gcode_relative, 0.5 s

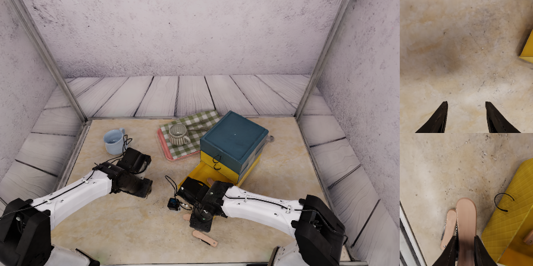R 163 -46 98, 13 22 -97, 96 -25 8, 23. L 284 162 90, 30 -14 -94, -32 -95 4, 45. Camera -133 -57 890, 66 0 -75, -1 -100 -1

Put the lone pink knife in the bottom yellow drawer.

T1 G91 G1 X89.3 Y-25.8 Z14.8 A-3.1 B-7.7 C-24.9 S17.6
T2 G91 G1 X0.0 Y0.0 Z0.0 A0.0 B0.0 C0.0 S45.7
